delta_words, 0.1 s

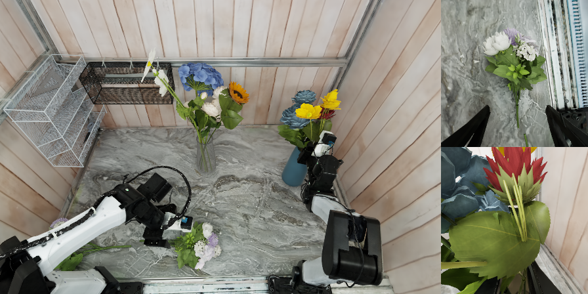R 336 653 560, 13 2 99, 98 16 -13, 30. L -160 774 271, 35 93 -7, -15 -1 -99, 85. Camera 901, 0 77 63, 100 0 0

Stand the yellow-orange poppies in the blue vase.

R right 0 tipaway 0 open 2 L right 27 down 31 near 3 tipnear 1 ccw 2 tipright 4 open 1
